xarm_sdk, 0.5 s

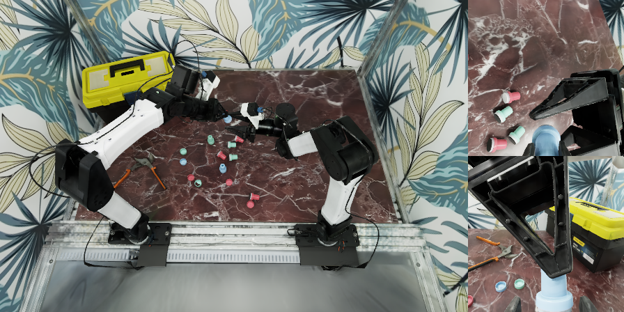R 332 8 178, 18 98 -1, 98 -18 12, 44. L 336 33 214, 31 -65 -70, -40 -75 52, 16. Camera -159 -24 879, 46 2 -89, 1 -100 -2
right.set_servo_cartesian([332.1, 8.0, 178.4, 93.6, -83.1, 165.9])
right.set_gripper_position(406)
left.set_servo_cartesian([335.6, 32.6, 213.7, 143.2, -29.5, -7.6])
left.set_gripper_position(153)

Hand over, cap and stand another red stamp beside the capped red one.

right.set_servo_cartesian([288.5, -37.4, 160.1, 160.8, -72.9, 101.1])
right.set_gripper_position(413)
left.set_servo_cartesian([315.9, 75.3, 192.8, 152.8, -27.7, -12.5])
left.set_gripper_position(0)
